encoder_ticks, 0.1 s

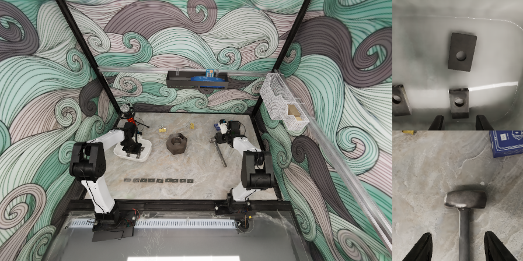R joints -7 89 52 -13 -16 -7, 400 -302 122, 65 20 -73, 16 -98 -13, 45. L joints -9 113 78 -50 1 7, 376 246 48, 10 -3 -99, -28 -96 0, 30. Camera -146 -61 882, 62 -10 -77, -12 -99 3
1970,3057,2640,1900,1867,1972,45,1948,3329,2933,1484,2056,2132,30

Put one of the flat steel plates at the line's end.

1970,3057,2640,1901,1867,1972,45,1948,3337,2934,1482,2053,2131,29
